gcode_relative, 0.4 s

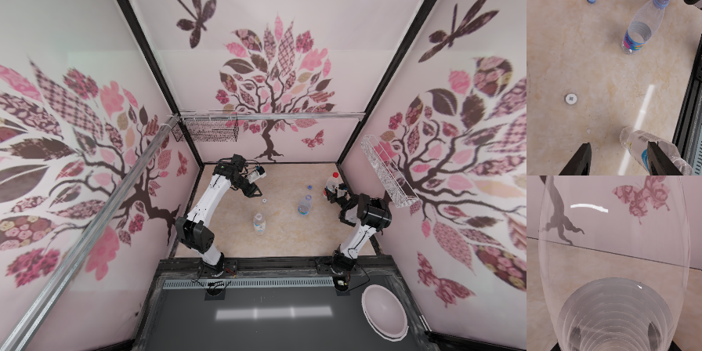R 422 -376 96, 94 33 -11, 33 -94 3, 59. L 297 92 261, 9 -63 -77, -87 -42 24, 46. Camera -126 63 894, 64 0 -77, -1 -100 -1

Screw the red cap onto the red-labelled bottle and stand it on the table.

T1 G91 G1 X-0.3 Y0.5 Z0.2 A0.1 B0.1 C0.1 S47.8
T2 G91 G1 X0.0 Y0.0 Z0.0 A0.0 B0.0 C0.0 S46.7
